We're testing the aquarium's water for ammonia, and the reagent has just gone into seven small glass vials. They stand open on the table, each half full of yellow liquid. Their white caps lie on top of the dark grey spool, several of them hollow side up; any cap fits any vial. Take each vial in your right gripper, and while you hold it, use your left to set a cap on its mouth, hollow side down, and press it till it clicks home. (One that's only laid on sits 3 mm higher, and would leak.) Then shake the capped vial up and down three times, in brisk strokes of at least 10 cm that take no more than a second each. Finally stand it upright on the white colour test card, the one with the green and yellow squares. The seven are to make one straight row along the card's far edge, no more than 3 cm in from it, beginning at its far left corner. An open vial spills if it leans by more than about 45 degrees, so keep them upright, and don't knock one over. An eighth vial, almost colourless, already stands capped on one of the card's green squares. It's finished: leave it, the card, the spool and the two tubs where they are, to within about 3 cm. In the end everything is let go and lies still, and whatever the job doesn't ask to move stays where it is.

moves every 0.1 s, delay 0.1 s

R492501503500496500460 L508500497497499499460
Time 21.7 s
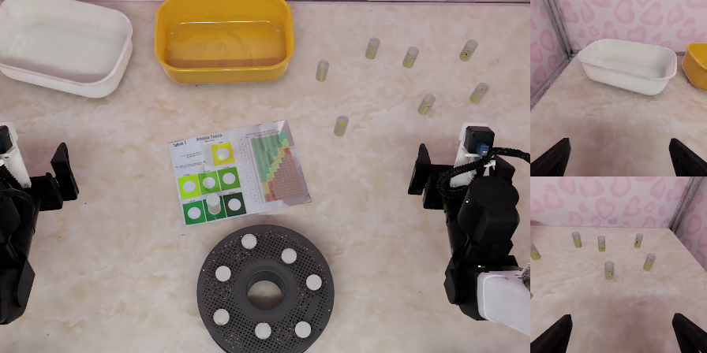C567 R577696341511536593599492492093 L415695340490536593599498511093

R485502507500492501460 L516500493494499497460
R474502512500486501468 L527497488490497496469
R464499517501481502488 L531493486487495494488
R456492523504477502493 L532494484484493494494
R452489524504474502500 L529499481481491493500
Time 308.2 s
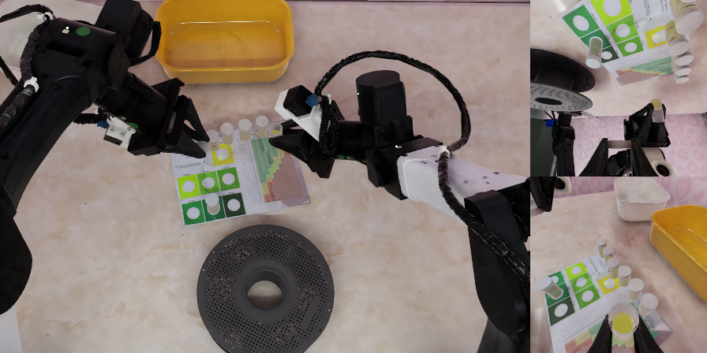C567 R505698346415546526529500596019 L483683336563577487519500598022

R485482481501491502490 L516494511502497500490
R486481483501492502490 L515494510502497499490
R488482483501492502490 L514493509
R490481485501493502490 L513493509
R492481486501493502490 L511493509
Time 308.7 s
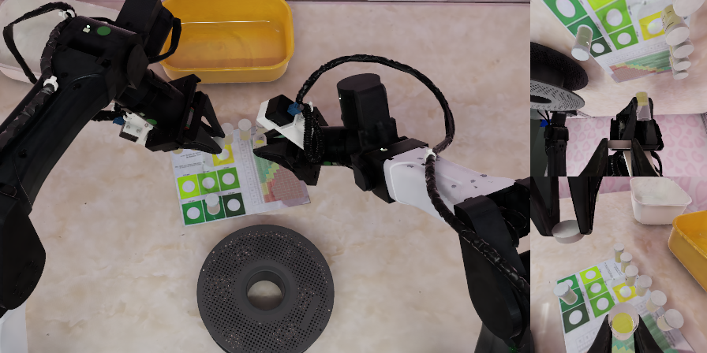C567 R500698343414546522524500597019 L487683337563577488518500598022

R492482487501493502490 L511493508
R492482486501493503490 L511493508
R492482486500494503490 L511493508
R492483485500494502490 L512493507
R494484487500494502490 L509493506
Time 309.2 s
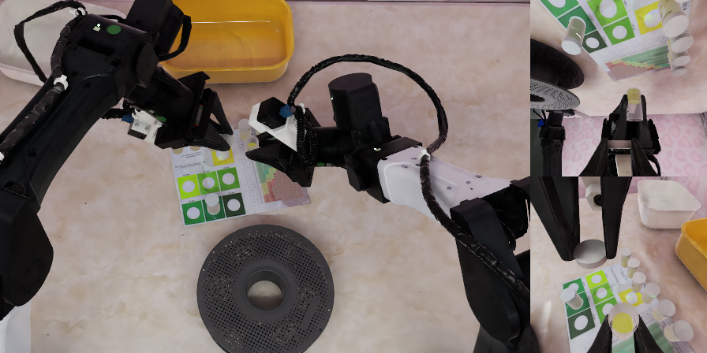C567 R497697341413545519521500598019 L490683338563577488518500598022

R497484489500495502490 L507493506
R499484491500496502490 L505493506
R500485491500496502490 L504493506
R500485491500496502490 L504493506
R500485491501496502490 L504493506
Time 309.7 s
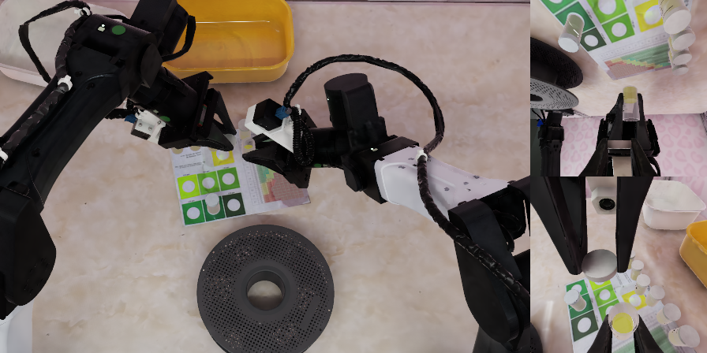C567 R497696340413546517519500598019 L491683339563577489517500599022

R499486493501497502490 L504494505
R499489495 L503496502
R500496497 L502499501
R500501498
R500503499
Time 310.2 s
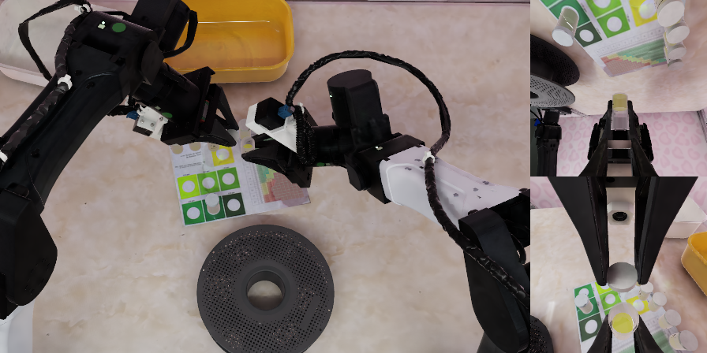C567 R496692338411544515517500599019 L492682339563577490516499599022

R500502500
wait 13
R498502499 L503500497500502500490
R497502498500499500490 L506501495
R497502497 L506501495
R497502498 L506502494499503500490
R497502497 L505504494
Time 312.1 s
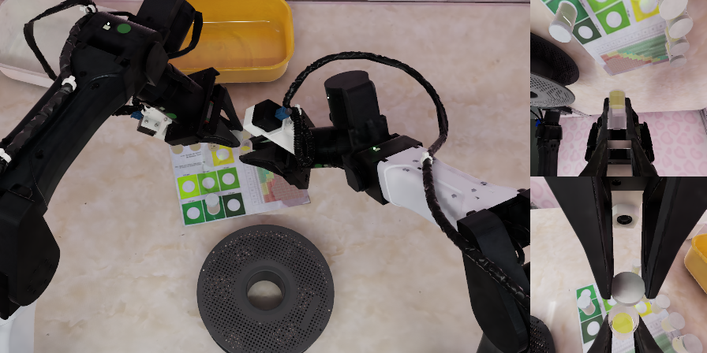C567 R495692338411543514515499599019 L494681338563577489518499598022

R497502497499499500490 L505505495498502501490
R498503497 L505505494498502501490
R499503498 L505506494498502501490
R499503499 L502505496
R500503499 L501502497
